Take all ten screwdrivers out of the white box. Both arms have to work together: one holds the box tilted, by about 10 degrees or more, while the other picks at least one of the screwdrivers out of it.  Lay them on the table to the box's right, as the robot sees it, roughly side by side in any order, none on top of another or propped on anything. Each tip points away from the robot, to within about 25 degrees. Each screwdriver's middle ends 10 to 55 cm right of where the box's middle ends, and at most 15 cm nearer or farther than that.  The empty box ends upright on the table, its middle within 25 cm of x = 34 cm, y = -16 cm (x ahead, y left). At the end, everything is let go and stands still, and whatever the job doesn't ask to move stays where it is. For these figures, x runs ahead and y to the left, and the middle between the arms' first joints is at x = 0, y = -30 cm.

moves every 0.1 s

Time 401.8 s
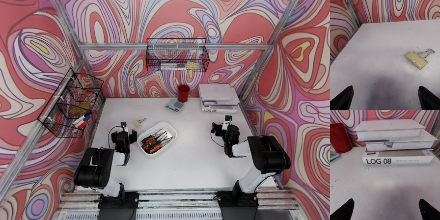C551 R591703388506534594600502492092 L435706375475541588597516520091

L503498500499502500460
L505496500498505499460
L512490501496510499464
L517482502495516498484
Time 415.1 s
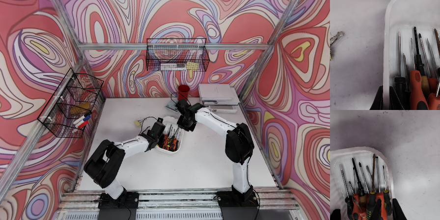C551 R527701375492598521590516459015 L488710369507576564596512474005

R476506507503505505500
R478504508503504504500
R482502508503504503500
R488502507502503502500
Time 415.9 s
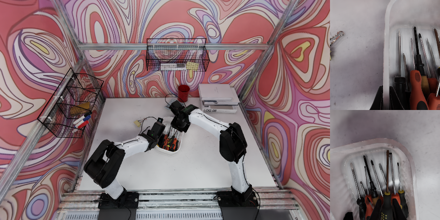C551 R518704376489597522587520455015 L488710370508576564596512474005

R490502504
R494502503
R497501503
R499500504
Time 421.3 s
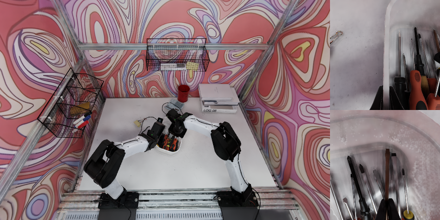C551 R516719375490597522587519455004 L488710369509577564596511474005

R506470499
R507459500503499500496
R508452501506499499496
R510445505513497497496
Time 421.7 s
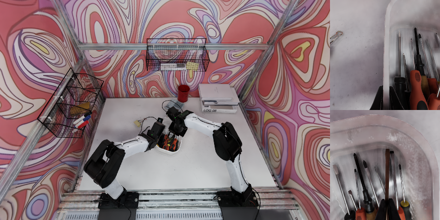C551 R517713375492597522587517455004 L488710369509577564596511474005

R511442509519495496496
R513443509521494493496
R514448507522493492496
R514462503518494491496
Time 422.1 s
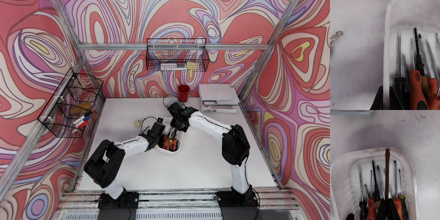C551 R519699377495593537590521462004 L488710369509577564596511474005

R514473501514495491496
R511481502510497494496
R508485503507498496496
R506486502506499498496
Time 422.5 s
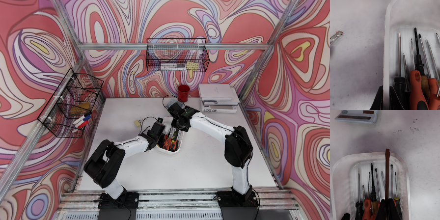C551 R521697378499591542592517465004 L488710369509577564596511474005

R505485501506499499496
R504485501505499500496
R504486501505499500496
R502487501505499500496
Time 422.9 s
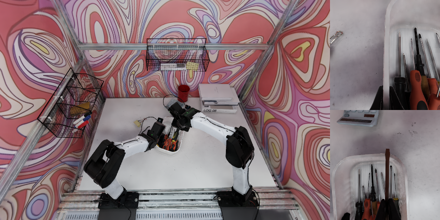C551 R522695378499590544592518466004 L488710369509577564596511474005

R501491501503499500496
R500497501
hold
R500502500
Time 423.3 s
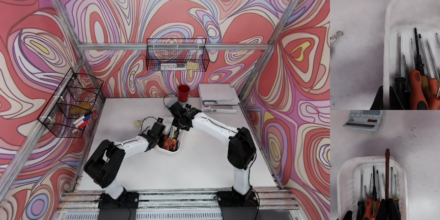C551 R522693378499588547593518467004 L488710369508576564596511474005

R500502500
R500502500
R500502500
R500502500
R500502500
R500502500
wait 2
R506503501500499500496
R512503502501497499496
R525505501500493497496
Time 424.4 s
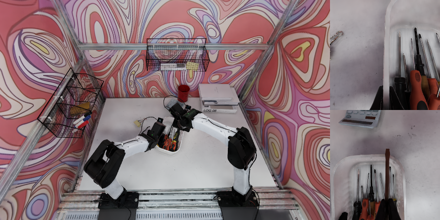C551 R524696377500589545594516469004 L488710369508576564596512474005

R537499503501490496496
R538494505501489498496
R537493505502489498496
R534496503502489499496
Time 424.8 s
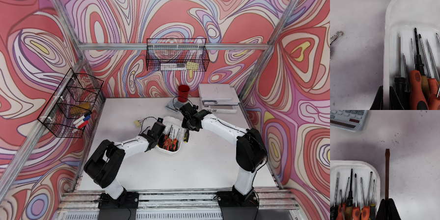C551 R538697378502589545596510476004 L488710369508576564596512474005

R536501500501488498496
R524499501500491499496
R524497503501492500496
R526498503502493501496
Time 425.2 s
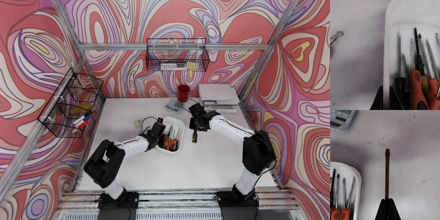C551 R549699378503590544598506482004 L488710369508576564596512474005

R536501500501493501496
R528499501501495501496
R526498502502494502496 L499501499500499499496
R526500502502494502496 L499502498499497498496
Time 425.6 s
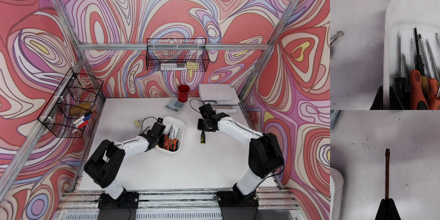C551 R561701377503590544599504484004 L488710369508576564596512474005

R534502499501493501496 L499502497499496498496
R528499501501495501496 L499502498499496498496
R526499502501494501496 L499503497500493497496
R527500501501493501496 L498504496500490495496
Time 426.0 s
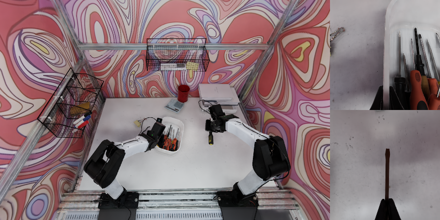C551 R573702377504590543599502486004 L487710369506577564597510479005

R534503500501493501496 L498506495500487494496
R527501500501495501496 L499506495499490494496
R525501501502494501496 L500508494499489493496
R526501502502493502496 L501510492499487492496
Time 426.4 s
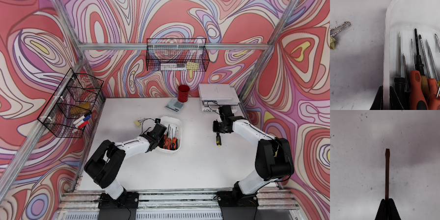C551 R584705376505591542599500488004 L486710368501577564599508489005

R533502500502493502496 L502512491500485491496
R527500501502495502496 L502512492499488492496
R525500501502493501496 L502515491498488492497
R525501502502492501496 L503517490498488491497
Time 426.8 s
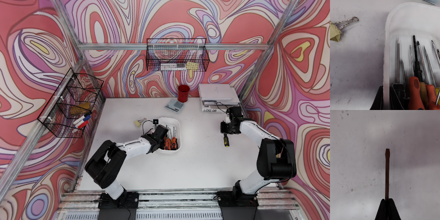C551 R595707376506591541599498489004 L486710367497575566600504501005

R532503501502492502496 L504519488497487490497
R526503500501494502496 L505518489497490491497
R524506500501493502496 L505518489497490491497
R525509501500492502496 L505517489498489491497
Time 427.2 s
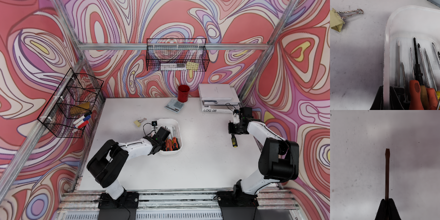C551 R608707375507590542600496492004 L486712366493575566599497513005

R531512501500492502496 L505518488498487491497
R525511501500494502496 L504516490498490492497
R524508505501494502496 L503514492498491493497
R526506509503493501496 L502513493498492494497
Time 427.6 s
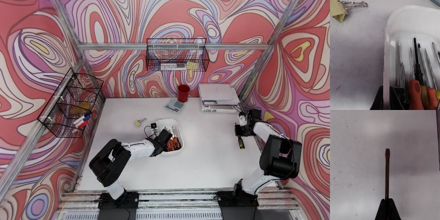C551 R618710373507591540600495494004 L487714364491575565597493522005

R531506511503493501496 L502513493498493495497
R531510512504494501496 L502512494498495495497
R523511514505494501496 L502511495498496496497
R511509513506494501496 L502510496498498497497
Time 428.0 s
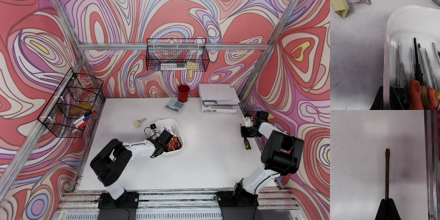C551 R628715374508591540600493496004 L487715364489575565596491526005

R503510512505495502496 L502510496498498497497
R499511509504496503496 L502509496498499497497
R496515506502497504496 L502509496498499497497
R495518502501497505496 L502509496498499498497
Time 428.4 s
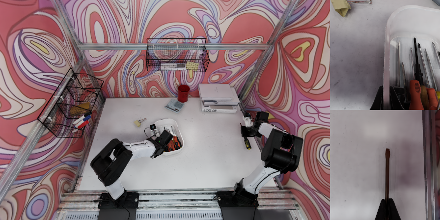C551 R630716376508590543600492499004 L487715363489575565596490528005

R495515501501498505496 L502508497
R495513499500498505496 L501507497
R495512499499499505496 L500506496
R494514497499499505496 L500505496497502500497
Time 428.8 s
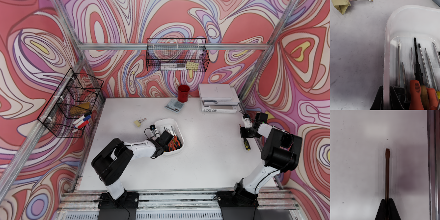C551 R630719376507590543600492499004 L487716364490575566595487529005

R493515496498499506496 L500504497497502501497
R493513496498499505496 L500504497497502501497
R494510498499499505496 L500504497497502501497
R495508499500499505496 L500504497498502501497
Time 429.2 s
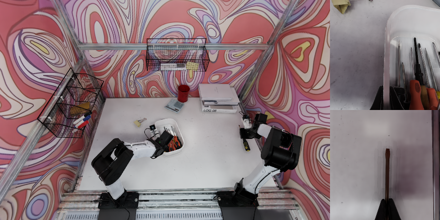C551 R629720375507591542600493499004 L487716363490575566595487529005

R495507499500499505496 L500504496498502501497
R495507499500499505496 L500503497498502501497
R495507499500499505496 L499503497
R495507499500499504496 L499503497
R496505499500499503496 L500503497
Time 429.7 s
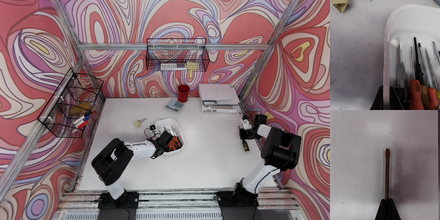C551 R628722375504591541600496500004 L488716363490575565595487529005

R498501500 L499502498
L499502498
L498502498
L498501499
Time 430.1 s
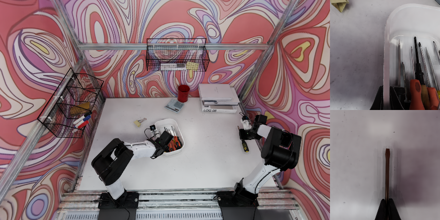C551 R628722374502591542600497500004 L488716363491575565595487528005

L498501499
L498501498
L499501498
L498501498
L498501499
L498501499
R501499501500500500514 L498501499499500501526
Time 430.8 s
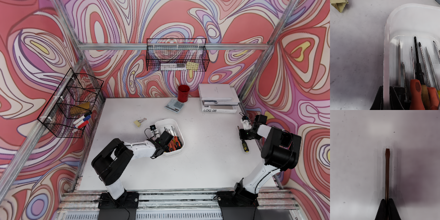C551 R628722374502591542600497500005 L488717363491576564595488527008

R501499501500500500508 L499501499499500501526
R501491501500500500505 L499494500500499500519
R500483501 L501484504503497498500
R493469501 L501469504503497498500
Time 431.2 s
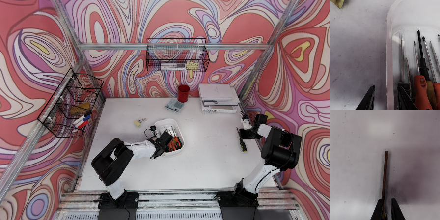C551 R628721375502591541600498501012 L487718361490578562596492526030

R484456500499499500500 L502453505503497497500
R470458500 L498446507505498496500
R460466500498499499500 L494446508506499495500
R454481496496499500500 L488454505505500496500
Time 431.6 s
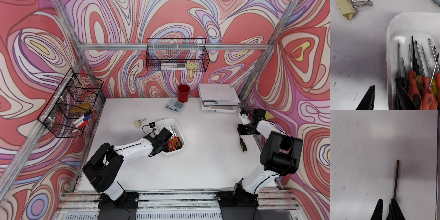C551 R619710377500590543600497505012 L485707360490579561597493524030

R455490494494501500500 L479464505503501498500
R458491494495502499500 L473468506504502498500
R458489495497503499500 L469471505504503498500
R470489495498504499500 L476477503504503498500
